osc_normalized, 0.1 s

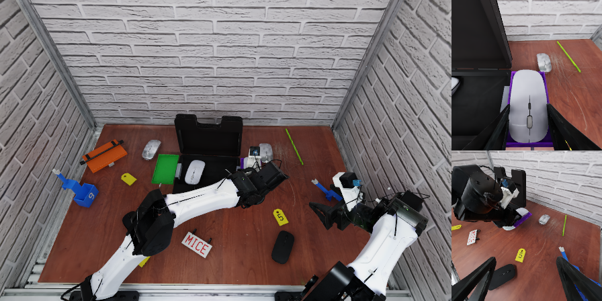R 236 -334 243, 72 56 -41, 61 -79 -1, 92. L 386 -145 137, 80 -5 -60, -5 -100 1, 55. Camera -119 -43 881, 63 -1 -77, 0 -100 2

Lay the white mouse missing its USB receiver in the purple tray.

[0.000, 0.000, 0.000, 0.000, 0.000, 0.000, -1.00, 0.000, 0.000, 0.000, 0.000, 0.000, 0.000, -0.07]
